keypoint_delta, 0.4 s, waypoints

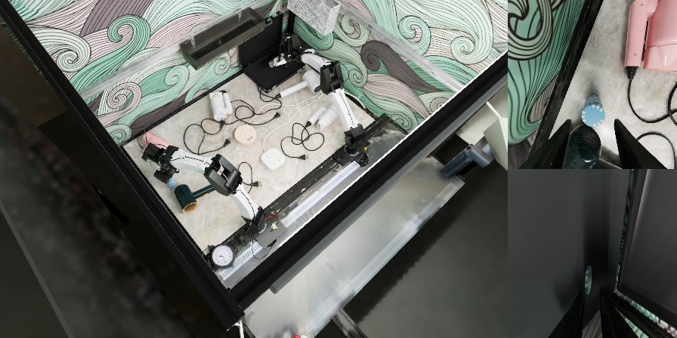R 164 1358 1396, -40 73 56, -42 -69 59, 19. L -374 1298 630, -30 94 14, 45 1 89, 56. Camera 1401, 1 89 45, 100 -1 0

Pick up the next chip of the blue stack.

R519438474502504499501498506 L501513499502500504498501497
